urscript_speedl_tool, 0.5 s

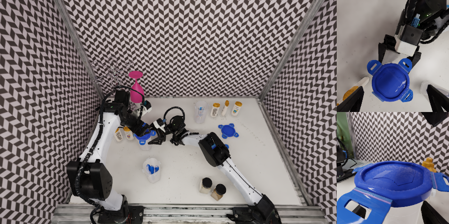R -127 792 471, -90 -8 -42, -42 -3 91, 74. L -139 676 463, 39 87 30, 69 -6 -72, 93. Camera 887, -1 78 63, 100 2 0

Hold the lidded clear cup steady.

speedl(in_tool([0.013, 0.000, 0.001, 0.00, 0.01, -0.02]), a=5) # right
rq_move(64) # right
speedl(in_tool([-0.023, -0.013, -0.018, 0.05, 0.03, -0.97]), a=5) # left
rq_move(0) # left
